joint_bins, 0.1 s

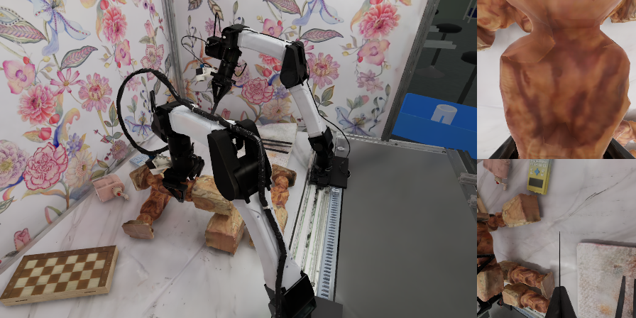R joints -10 121 130 -92 -30 -2, 423 -295 234, 20 47 -86, -6 -87 -49, 2. L joints -31 125 118 -83 0 -31, 358 87 130, -1 0 -100, 0 -100 0, 77. Camera 11 595 675, 28 -75 -59, -94 -34 -1

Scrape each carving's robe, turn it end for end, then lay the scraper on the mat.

128 128 128 128 128 128 0 127 130 131 127 128 142 98
